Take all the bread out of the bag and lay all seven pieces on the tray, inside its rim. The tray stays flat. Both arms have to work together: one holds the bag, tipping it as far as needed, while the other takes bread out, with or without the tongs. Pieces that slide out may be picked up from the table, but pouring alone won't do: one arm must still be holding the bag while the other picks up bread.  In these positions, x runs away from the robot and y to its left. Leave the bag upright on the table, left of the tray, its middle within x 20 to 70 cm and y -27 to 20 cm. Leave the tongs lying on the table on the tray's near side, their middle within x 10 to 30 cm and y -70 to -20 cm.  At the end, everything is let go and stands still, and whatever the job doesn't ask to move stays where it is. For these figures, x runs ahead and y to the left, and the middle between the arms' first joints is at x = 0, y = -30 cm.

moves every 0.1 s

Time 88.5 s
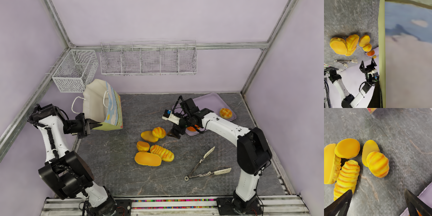C550 R510691372438576518527500596090 L427659356564560548475457587002

hold
R487505504500497500500
R474509509500494500500
R465512512500493500500
R467521510500493499500
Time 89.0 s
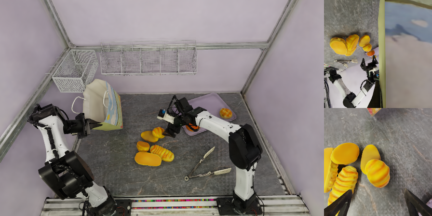C550 R502694374437576514523501597090 L427659356564560548475457587002

R473526508500494499500
R478527507500495499500
R485526507501497500500
R491522505
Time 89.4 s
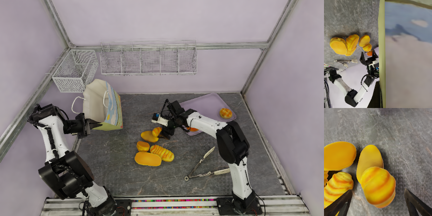C550 R496704376438578510518502598090 L427659356564560548475457587002

R495517504502499501500
R497517502
R499520499
R501522496
